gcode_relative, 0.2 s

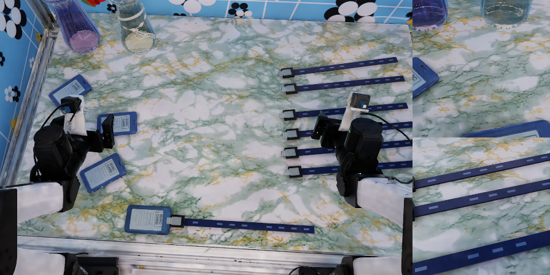R 384 -329 81, 87 -13 -48, -15 -99 -1, 92. L 382 293 88, 91 -11 -39, -11 -99 2, 92. Camera 3 -5 852, 39 1 -92, 1 -100 -1

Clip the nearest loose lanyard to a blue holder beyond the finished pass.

T1 G91 G1 X-3.9 Y5.1 Z0.8 A0.1 B0.3 C3.6 S62.4
T2 G91 G1 X-5.4 Y-2.3 Z-0.9 A0.1 B0.8 C-2.7 S92.4
